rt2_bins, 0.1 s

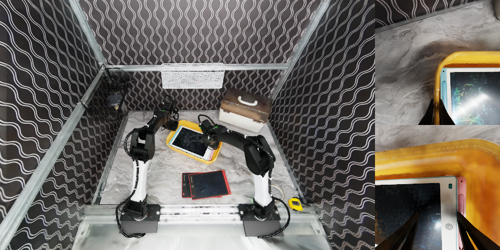R 399 -79 54, 36 -1 -93, -45 -88 -16, 71. L 516 156 65, 31 -24 -92, -43 -90 9, 9. Camera -133 59 897, 63 0 -77, 0 -100 -1

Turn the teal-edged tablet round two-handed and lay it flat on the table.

0 128 128 135 137 121 128 64 128 128 128 129 127 128 255
